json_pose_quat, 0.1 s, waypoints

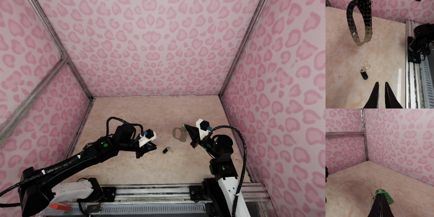R 238 -185 305, 73 68 1, 68 -73 -2, 1. L 175 -16 220, 13 -84 -53, -97 -21 10, 10. Camera -118 -65 885, 64 0 -77, -1 -100 -1
{"right": {"position": [0.238, -0.185, 0.305], "rotation": [0.266, -0.659, -0.249, -0.657], "gripper": 0.001}, "left": {"position": [0.175, -0.016, 0.220], "rotation": [0.339, 0.696, -0.527, 0.350], "gripper": 0.010}}

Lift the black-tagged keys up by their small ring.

{"right": {"position": [0.267, -0.225, 0.291], "rotation": [0.207, -0.683, -0.195, -0.673], "gripper": 0.000}, "left": {"position": [0.189, -0.031, 0.190], "rotation": [0.274, 0.752, -0.523, 0.293], "gripper": 0.009}}
